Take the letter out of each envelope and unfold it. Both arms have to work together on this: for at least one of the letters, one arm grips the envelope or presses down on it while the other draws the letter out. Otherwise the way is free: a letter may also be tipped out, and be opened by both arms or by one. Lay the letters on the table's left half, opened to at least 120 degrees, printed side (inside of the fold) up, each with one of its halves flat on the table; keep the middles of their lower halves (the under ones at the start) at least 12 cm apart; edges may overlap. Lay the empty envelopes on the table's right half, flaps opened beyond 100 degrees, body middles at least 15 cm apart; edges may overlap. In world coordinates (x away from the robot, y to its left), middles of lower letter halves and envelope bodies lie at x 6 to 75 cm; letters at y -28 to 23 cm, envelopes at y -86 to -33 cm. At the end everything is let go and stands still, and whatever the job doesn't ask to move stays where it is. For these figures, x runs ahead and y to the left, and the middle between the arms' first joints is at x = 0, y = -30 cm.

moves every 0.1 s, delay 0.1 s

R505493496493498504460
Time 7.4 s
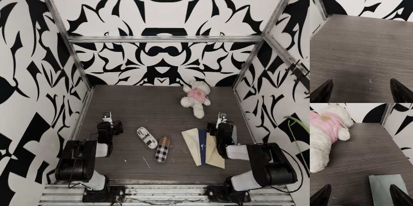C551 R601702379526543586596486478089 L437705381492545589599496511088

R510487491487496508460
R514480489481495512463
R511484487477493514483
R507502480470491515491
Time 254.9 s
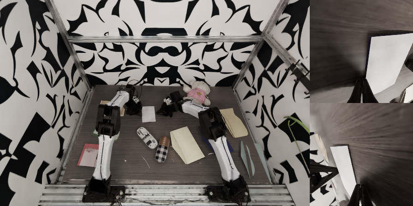C551 R508723410425565512564576489000 L478722406543590501590457511000

R501503499 L502489506506502478500
R501503499 L501489505506502479500
R501503499 L502489505506502482500
R500503499 L504490506506502484500
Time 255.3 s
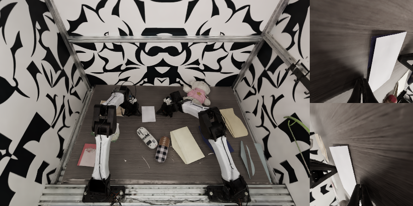C551 R508723410425565512564576489000 L477722407558581502581442511000

R501503499 L508492505505502488500
R501503499 L510494505505502491500
R501503499 L509495505504501493500
R501503499 L507495504503501494500
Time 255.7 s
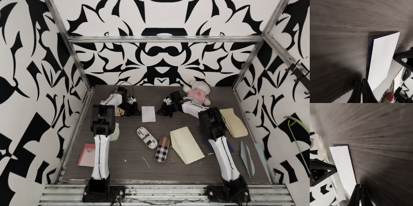C551 R508723410425565512564576489000 L477722407564577504576436509000

R501503499 L506494503502501495500
R501503499 L506494502502501495500
R500503499 L506494502502501496500
R501503499 L506494502502501496500
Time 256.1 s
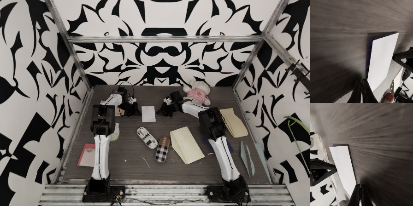C551 R508723410425565512564576489000 L478721408565576505576435508000

R501503499 L504495502501501496500
R501503499 L503496501501501497500
R500503499 L502497501
R501503499 L501498501
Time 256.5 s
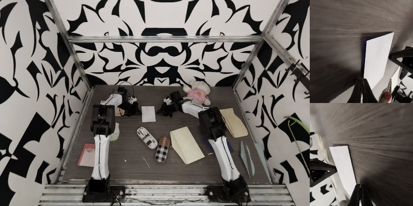C551 R508723410425565512564576489000 L479720408567574505573432507000

R501503499
R501503499
R501503499
R501503499 L493498501500500509500
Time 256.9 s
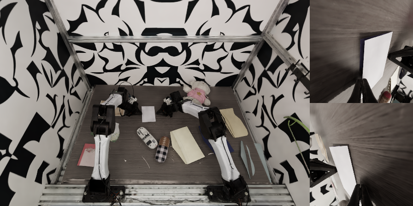C551 R508723410425565512564576489000 L479720408568573505573432507000

R501503499 L487496500499500517500
R501503499 L486497500499499516500
R501503499 L487498498498499520500
R501503499 L487501495496499524500
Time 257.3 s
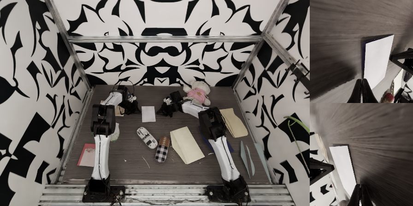C551 R508723410425565512564576489000 L477719409561579506579439506000

R500503499 L489501496496499529500
R500503499 L490503496496499531500
R501503499 L489509493494497532500
R501503499 L487515491492496533500
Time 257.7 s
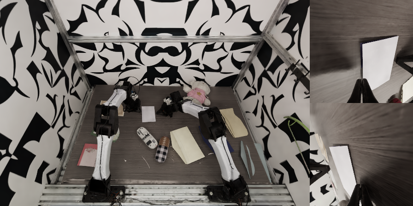C551 R508723410425565512564576489000 L477716410542590506591458503000

R501503499 L487521491492495526500
R501503499 L488527490491495519500
R501503499 L489528489491495513500
R501503499 L493524492493495510500
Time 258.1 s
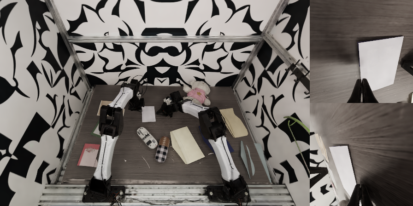C551 R508723410425565512564576489000 L479715410525597505597475503000

R501503499 L497520495495496508500
R501503499 L497518496495496506500
R501503499 L498518496495497506500
R500503499 L495518495495497506500
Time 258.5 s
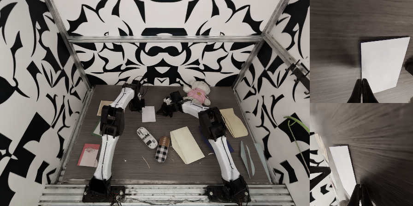C551 R508723410425565512564576489000 L479717410522597505597477505000

R500503499 L494518494495497506500
R501503499 L493518494495497505500
R501503499 L493518494495497505500
R501503499 L494516495495498505500
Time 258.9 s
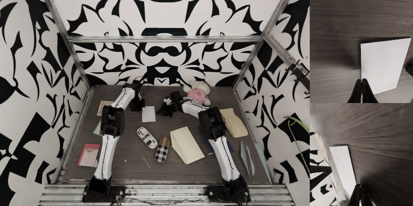C551 R508723410425565512564576489000 L479718409521598504598479506000

R501503499 L496511496497498503500
R501503499 L498503498
R501503499 L500498500
R501503499 L500497500
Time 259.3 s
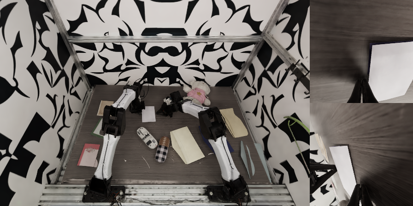C551 R508723410425565512564576489000 L478722408517598500598483509000

R501503499 L500497500
R501503499 L501497500
R501503499 L500497500
R501503499 L500497500
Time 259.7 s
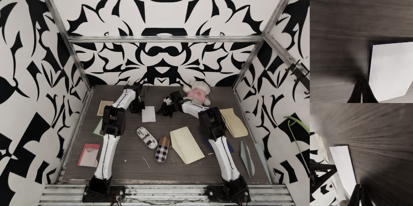C551 R508723410425565512564576489000 L478722408517598500598483509000

R501503499 L501497500
R501503499 L500498500
R501503499 L500498500
R501503499 L500497500
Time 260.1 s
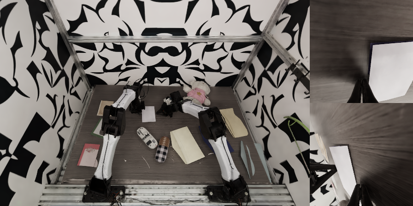C551 R508723410425565512564576489000 L478722408517598501598483509000

R501503499 L500498500
R500503499 L500498500
R500503499 L500498500
R501503499 L500498500
R501503500 L500498500
R501503499 L500498500
R501503499 L500498500
R501503499 L503497500
R501503499 L506497501
R501503499 L510497501
R501503499 L512497502
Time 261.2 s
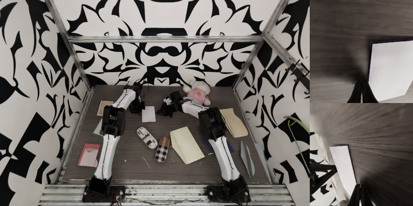C551 R508723410425565512564576489000 L478722408517598500598483509000

R501503499 L513497504
R501503499 L512500505
R501503499 L509502505
R501503499 L508506504
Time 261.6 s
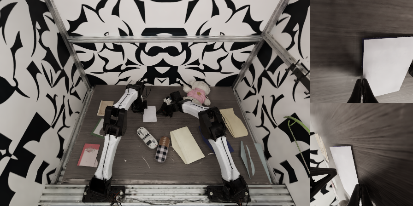C551 R508723410425565512564576489000 L482719408518598502598482507000

R501503499 L508511502
R501503499 L509514501497499501500
R500503499 L507517500497499501500
R501503499 L504519499496499501500
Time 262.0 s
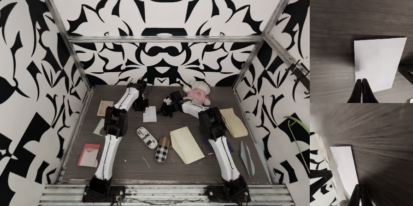C551 R508723410425565512564576489000 L485716409519598504598481507000

R501503499 L501518498496499501500
R501503499 L499518499497499501500
R500503499 L500518500497499501500
R501503499 L500518501
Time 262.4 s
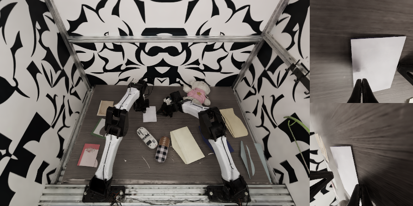C551 R508723410425565512564576489000 L485717409518598503598481507000

R501503499 L500516501
R501503499 L500510501
R501503499
R501503499 L500497502
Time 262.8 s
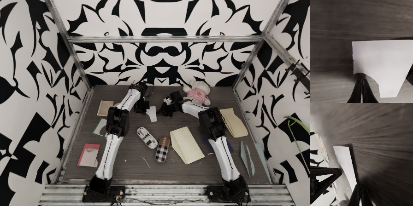C551 R508723410425565512564576489000 L485721409518598500598482509000

R501503499
R501503499
R501503499
R501503499
R501503499 L496496499
R501503499 L492493499
R501503499 L479493498500501502500
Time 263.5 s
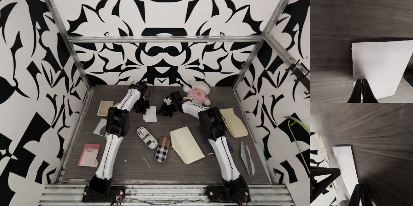C551 R508723410425565512564576489000 L485721409518598501598482509000

R501503499 L469494497500501503500
R501503499 L469494497501501503500
R501503499 L476495499502501503500
R501503499 L486496502503501502500
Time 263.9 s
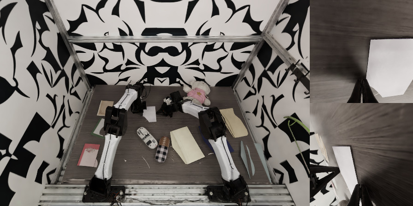C551 R508723410425565512564576489000 L479722407516599498598484510000

R501503499 L496497503503502502500
R501503499 L501498503503502502500
R501503499 L505498503503502502500
R501503499 L507498504503502502500
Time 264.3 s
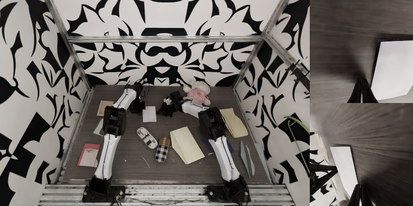C551 R508723410425565512564576489000 L478722407515599498598485510000

R501503499 L510498505503501501500
R501503499 L513499505
R501503499 L512501503
R501503499 L511502501
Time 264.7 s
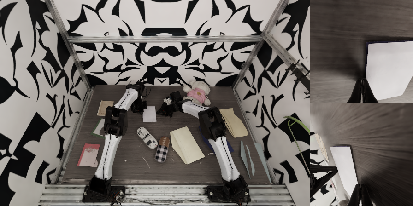C551 R508723410425565512564576489000 L481721409515599500599485508000

R501503499 L508502500
R501503499 L508501499
R501503499 L510500500
R501503499 L511500499
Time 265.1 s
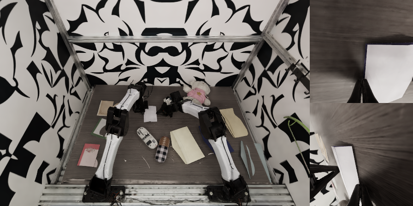C551 R508723410425565512564576489000 L483721409514599501599486509000

R501503499 L509500499
R501503499 L508500499
R501503499 L508500499
R501503499 L508500499
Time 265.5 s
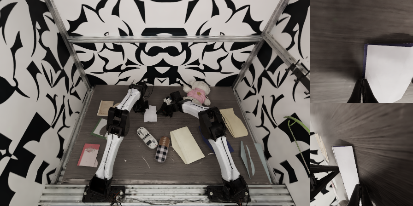C551 R508723410425565512564576489000 L483721409512599501599488510000

R501503499 L508501499
R501503499 L508500499
R501503499 L508501499
R501503499 L508500499
R501503499 L507500499
R500503499 L506500500
